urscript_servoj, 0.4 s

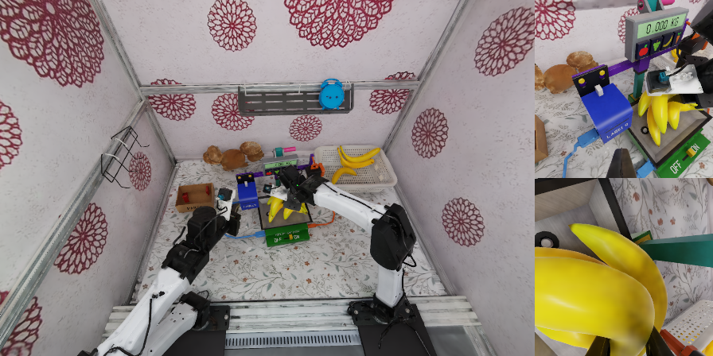R joints 40 111 93 -45 12 -38, 389 -23 145, 50 13 -86, 85 -27 46, 27. L joints -25 46 39 -14 0 -1, 278 169 260, 85 -41 -34, -44 -90 0, 0. Camera -121 67 881, 64 -1 -77, -3 -100 -2
servoj([0.6899, 1.9423, 1.6293, -0.7841, 0.2159, -0.6712]) # right
rq_move(179) # right
servoj([-0.4413, 0.7995, 0.6734, -0.2376, 0.0002, -0.0147]) # left
rq_move(255) # left

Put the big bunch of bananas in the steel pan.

servoj([0.6899, 1.9553, 1.6277, -0.7817, 0.2164, -0.6760]) # right
rq_move(255) # right
